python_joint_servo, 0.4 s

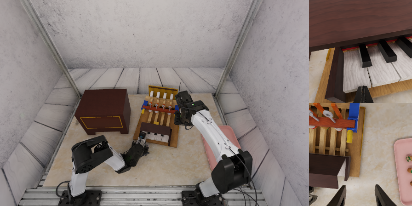R joints 19 85 83 -65 8 23, 330 -220 215, 40 -2 -92, -11 -99 -2, 45. L joints -58 116 37 54 -36 -11, 314 -4 41, 89 -30 -35, -35 -93 -9, 0. Camera -129 -73 881, 67 1 -74, 0 -100 -1
right.servo_j([0.327, 1.482, 1.456, -1.139, 0.145, 0.403])
right.gripper.move(0.045)
left.servo_j([-1.005, 2.032, 0.643, 0.941, -0.626, -0.188])
left.gripper.move(0.000)

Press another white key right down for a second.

right.gripper.move(0.046)
left.servo_j([-1.053, 2.025, 0.729, 0.982, -0.676, -0.205])
